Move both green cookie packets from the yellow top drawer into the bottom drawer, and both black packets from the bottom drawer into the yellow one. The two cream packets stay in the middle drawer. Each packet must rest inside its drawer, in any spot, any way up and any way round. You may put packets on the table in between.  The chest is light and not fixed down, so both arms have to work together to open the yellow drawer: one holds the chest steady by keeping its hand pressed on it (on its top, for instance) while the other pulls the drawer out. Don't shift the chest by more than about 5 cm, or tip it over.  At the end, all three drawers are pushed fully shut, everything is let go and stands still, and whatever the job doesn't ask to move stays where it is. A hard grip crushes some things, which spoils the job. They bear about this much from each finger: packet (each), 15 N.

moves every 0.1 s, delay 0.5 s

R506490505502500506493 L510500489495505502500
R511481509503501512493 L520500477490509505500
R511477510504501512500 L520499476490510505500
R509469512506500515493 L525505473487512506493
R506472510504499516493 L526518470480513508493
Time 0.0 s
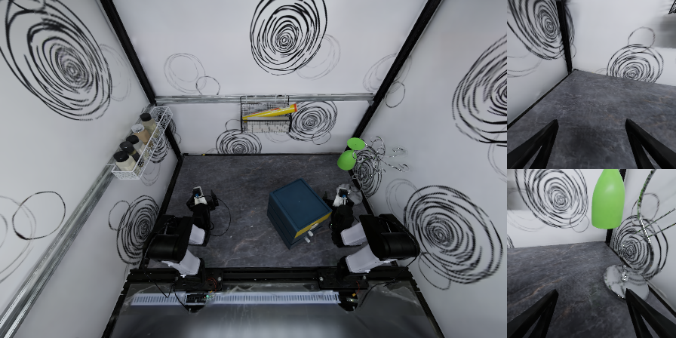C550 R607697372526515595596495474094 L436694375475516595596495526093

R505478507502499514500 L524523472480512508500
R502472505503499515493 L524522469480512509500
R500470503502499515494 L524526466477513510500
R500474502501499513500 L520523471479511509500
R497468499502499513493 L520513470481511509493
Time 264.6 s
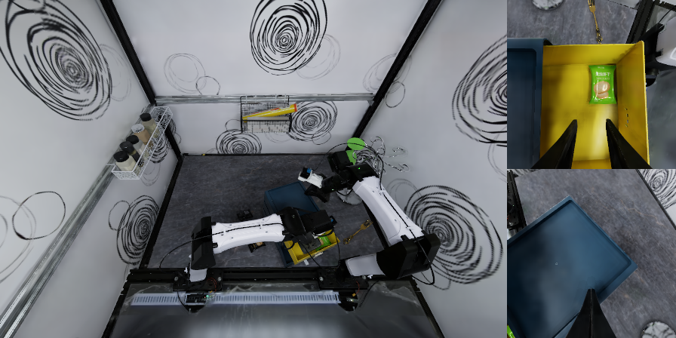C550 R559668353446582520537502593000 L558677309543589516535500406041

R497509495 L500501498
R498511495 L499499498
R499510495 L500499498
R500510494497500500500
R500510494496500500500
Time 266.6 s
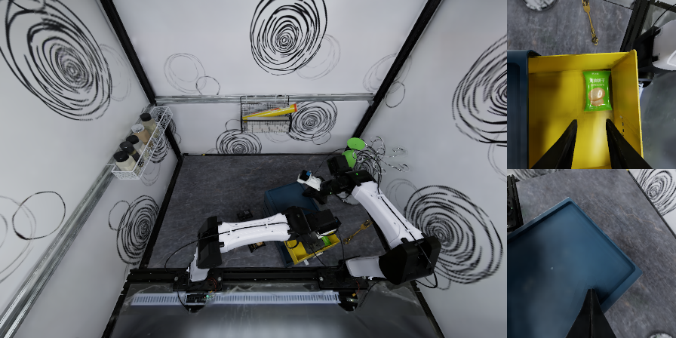C550 R557670354442578523536499593000 L561678309543590513532498405041

R502509495495500497500
R502509495495500497500 L500500501500499500510
R502509495495500497500 L500500500500500500510
R502509495495500497500 L500500500500500500506
R502509495495500497500
R502509495495500497500
R502509495495500497500
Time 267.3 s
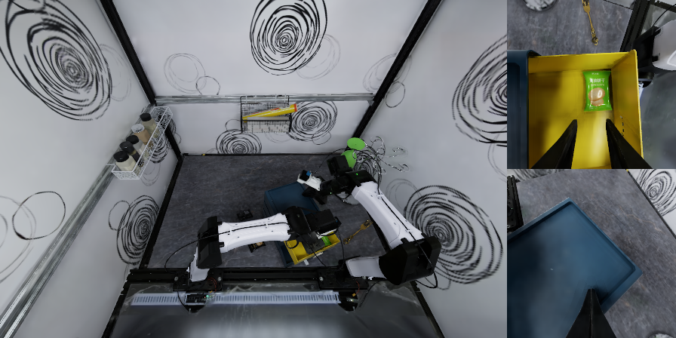C550 R557670354441578523536499593000 L561678309543590513532498405043

R502509495495500497500 L500500500500500500507
R502509495495500497500 L500500499500500500507
R502509495495500497500 L501500498500500500508
R502509495495500497500 L501500498500500500505
R502509495495500497500 L501500498500499500507
R502509495495500497500 L501500496500500500505
R502509495495500497500 L501500495500500500507
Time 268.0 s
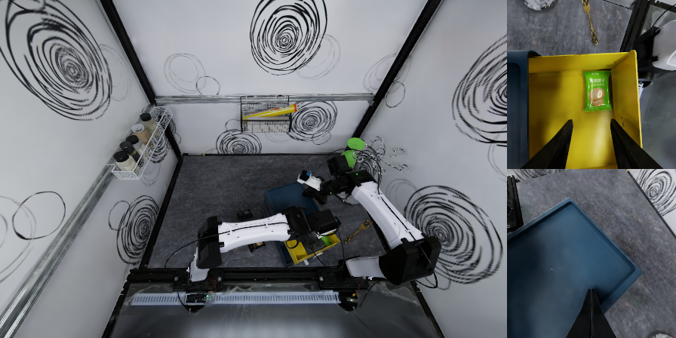C550 R557670354441578523536499593000 L561678309543589513532498405055

R502509495495500497500 L502500495500500500505
R502509495495500497500 L502501495500499500507
R502509495495500497500 L502501495
R502509495495500497500 L501501495500499500507
R502509495495500497500 L501501496500499500505
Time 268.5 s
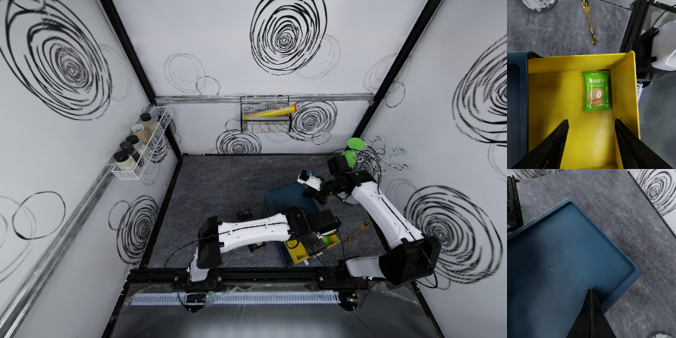C550 R557670354441578523536499593000 L561678308543589513532498405066

R502509495495500497500 L501502496500500500506
R502509495495500497500 L501501497
R502509495495500497500 L501502497
R502509495495500497500 L501502498
R502509495495500497500 L501501498
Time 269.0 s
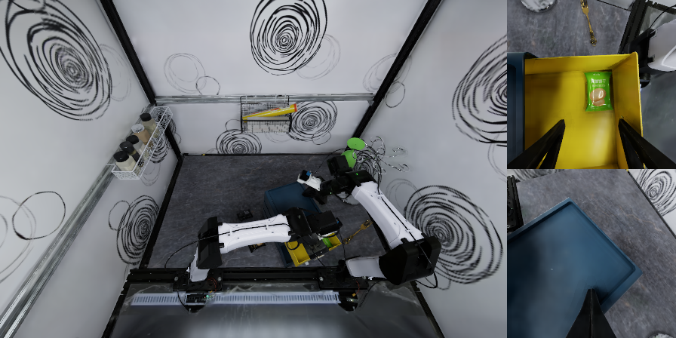C550 R557670354441578523536499593000 L562678307543589513532498405076

R502509495495500497500 L501501498
R502509495495500497500 L500501498
R502509495495500497500 L500502498
R502509495495500497500 L500501499
R502509495495500497500
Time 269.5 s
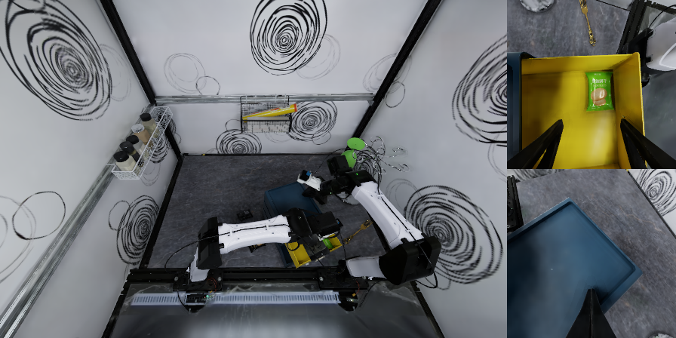C550 R557670354441578523536499593000 L562678307543589513532498405080

R502509495495500497500
R502509495495500497500
R502509495495500497500
R502509495495500497500
R502509495495500497500
R502509495495500497500
R502509495495500497500
R502509495495500497500
R502509495495500497500
R502509495495500497500 L500501499500500501505
R502509495495500497500 L500501498500500501505
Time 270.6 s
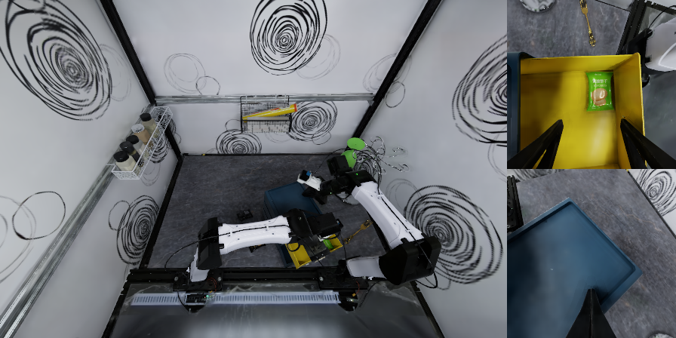C550 R557670354441578523536499593000 L562678306543589513532498405080

R502509495495500497500 L500501497500500501507
R502509495495500497500 L501501497
R502509495495500497500 L501500497500500500506
R502509495495500497500
R502509495495500497500
R502509495495500497500
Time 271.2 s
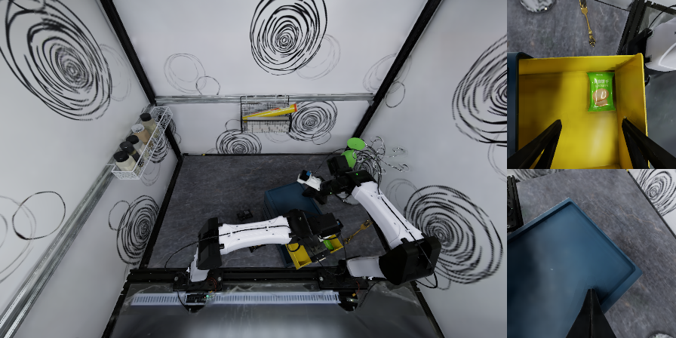C550 R557670354441578523536499593000 L562678306543589513532498405085

R502509495495500497500
R502509495495500497500
R502509495495500497500
R502509495495500497500
R502509495495500497500
